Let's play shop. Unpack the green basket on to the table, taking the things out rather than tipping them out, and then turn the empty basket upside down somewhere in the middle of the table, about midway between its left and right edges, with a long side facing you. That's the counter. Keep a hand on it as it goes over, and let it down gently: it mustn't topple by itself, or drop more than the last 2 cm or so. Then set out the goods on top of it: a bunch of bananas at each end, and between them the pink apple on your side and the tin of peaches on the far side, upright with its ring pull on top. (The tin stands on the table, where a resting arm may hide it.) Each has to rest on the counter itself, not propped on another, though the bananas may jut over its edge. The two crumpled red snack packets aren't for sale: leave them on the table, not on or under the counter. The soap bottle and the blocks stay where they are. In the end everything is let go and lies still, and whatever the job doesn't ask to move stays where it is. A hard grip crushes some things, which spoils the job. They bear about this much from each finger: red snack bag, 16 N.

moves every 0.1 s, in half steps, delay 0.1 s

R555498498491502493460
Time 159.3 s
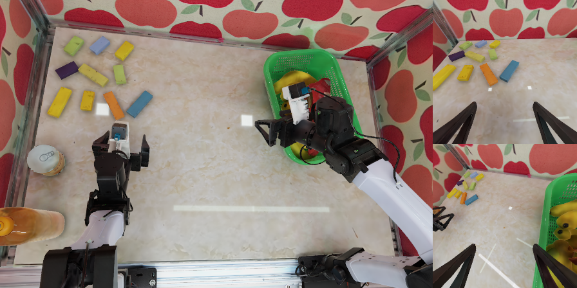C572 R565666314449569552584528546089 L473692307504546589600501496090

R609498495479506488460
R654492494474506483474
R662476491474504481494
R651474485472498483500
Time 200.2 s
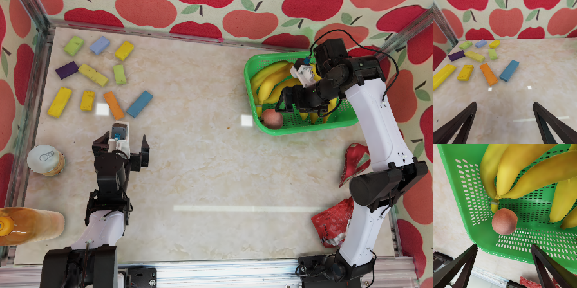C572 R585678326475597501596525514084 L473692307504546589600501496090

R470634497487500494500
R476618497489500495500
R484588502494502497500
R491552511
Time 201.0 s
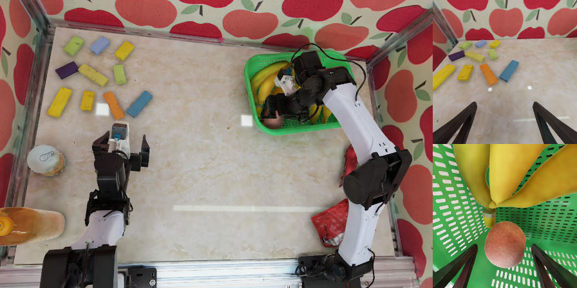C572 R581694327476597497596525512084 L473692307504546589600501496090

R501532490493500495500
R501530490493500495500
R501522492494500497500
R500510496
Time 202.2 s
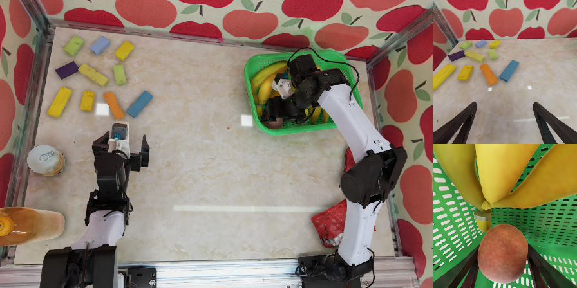C572 R581698326477597494597523511066 L473692307504546589600501496090

R500498500500500500460
R508444503512498503490
R515390506521498507490
R523338507529498509490
R526294505537496512490
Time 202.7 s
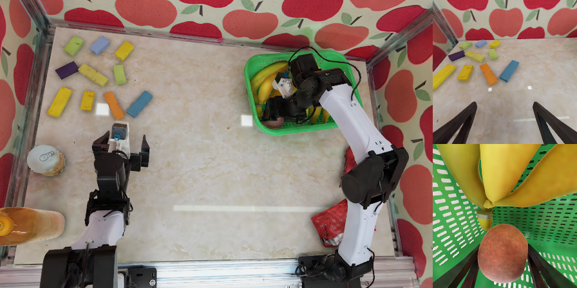C572 R581695326477597496596524512066 L473692307504546589600501496090

R542304467527490509490
R553334424513484506490
R561406370490478499490
R563464338475476493490
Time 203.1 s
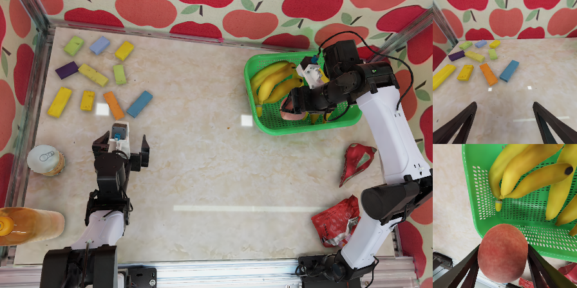C572 R587669322474596508595524518066 L473692307504546589600501496090

R566514333474476495490
R567530343482480496490
R571540361496484500490
R572542386510486503490
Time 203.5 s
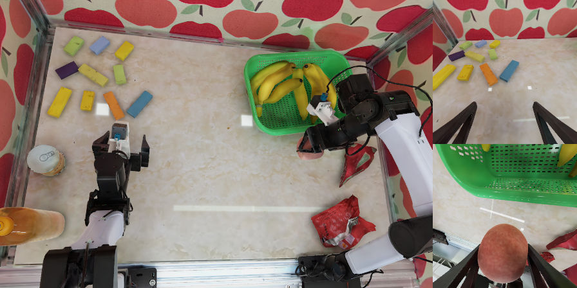C572 R598673293478597486595524521066 L473692307504546589600501496090

R571550395516486504490
R572556402516488504490
R562566419516488504490
R552574434516488502490
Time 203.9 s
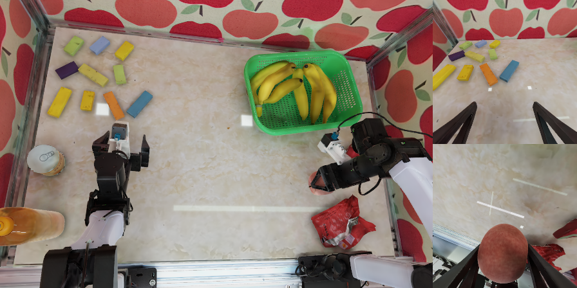C572 R610683271477596485594526522066 L473692307504546589600501496090

R530574469516486502490
R515572496516488502490
R506552519516490502490
R503538523514494502490
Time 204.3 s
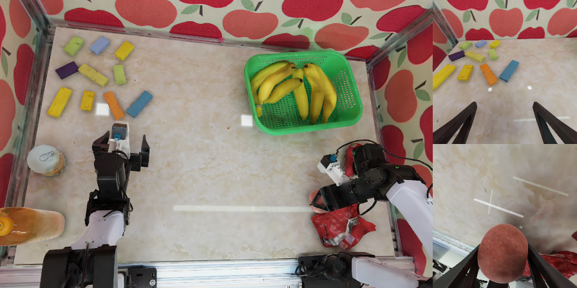C572 R615696262477596485593526526066 L473692307504546589600501496090

R504520519512496501490
R503508512510496501490
R503502508506496501490
R502500504
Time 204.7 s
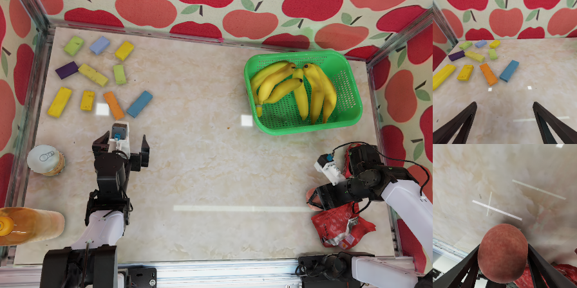C572 R615699264477597488593525528066 L473692307504546589600501496090

R502500504
R502500504
R502500504
hold
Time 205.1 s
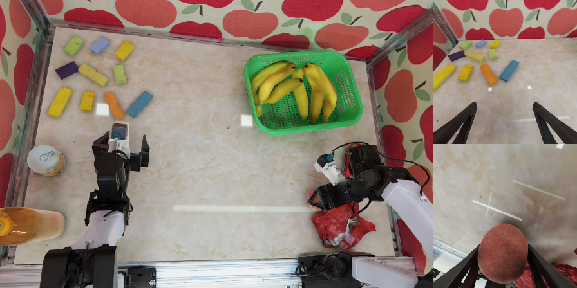C572 R615699264477597488592525529066 L473692307504546589600501496090

hold
hold
hold
R502500502502502500514
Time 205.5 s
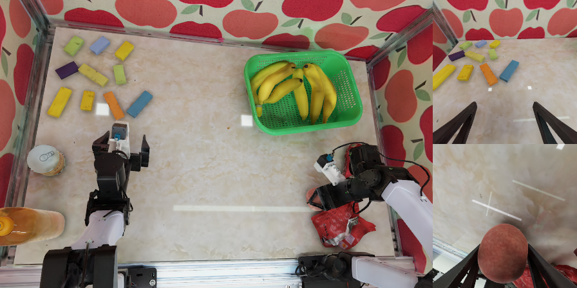C572 R615699264477597488592525530066 L473692307504546589600501496090

R502500502502502500513
R502500502502502500511
hold
R499498492
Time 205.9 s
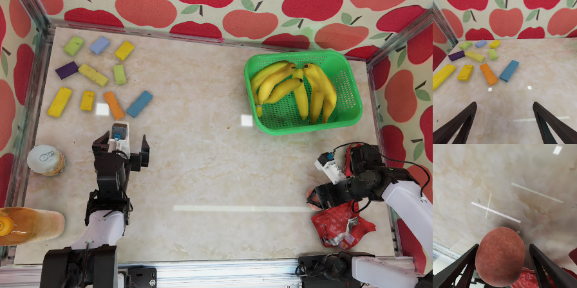C572 R616700266477597491592524530078 L473692307504546589600501496090

R499498492
R510440497
R524384503
R515362544506524503500
R498374570511544505500
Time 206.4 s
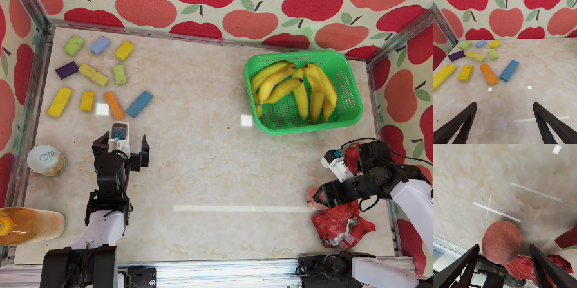C572 R618691268477597494593524528078 L473692307504546589600501496090

R475420578509564511500
R462448588508578515500
R455462606512586518470
R455460626518590518470
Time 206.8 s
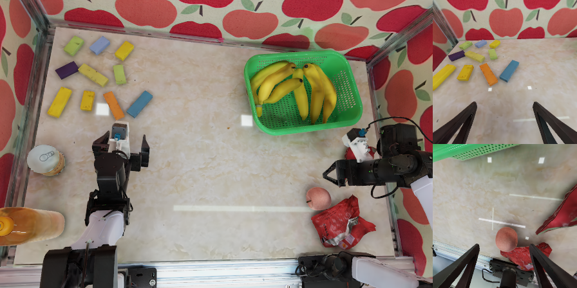C572 R616677281476597508597524504070 L473692307504546589600501496090

R459454640526594517485
R462450649530596516500
R463460665531596514500
R463470679531596514500
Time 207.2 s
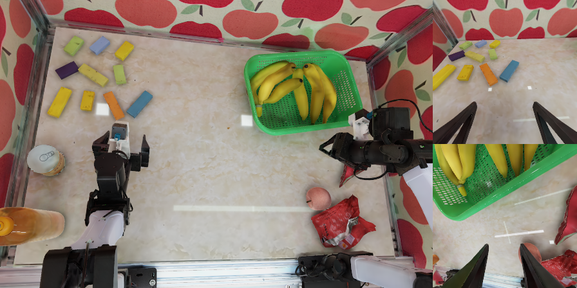C572 R609672298478594527590530467048 L473692307504546589600501496090

R461498693529584511500
R461520697527572509500
R464534691523558507500
R463536683524548505500
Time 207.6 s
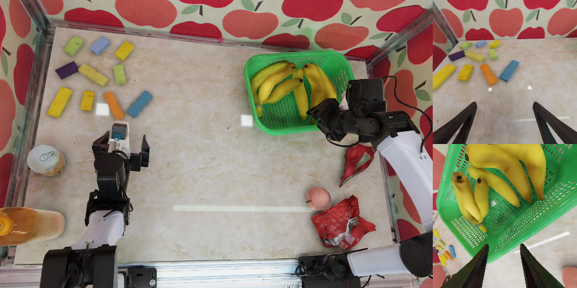C572 R602676324488591540572536441048 L473692307504546589600501496090

R471522646522538503500
R479508610520528502500
R490494567516520502500
R495488544514514502500
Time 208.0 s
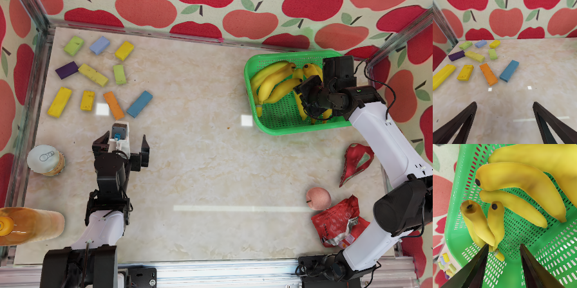C572 R597682343494589546562540432048 L473692307504546589600501496090

R497490530510510499500
R495492526510506499500
R495492526508504499500
R493494525508504499500
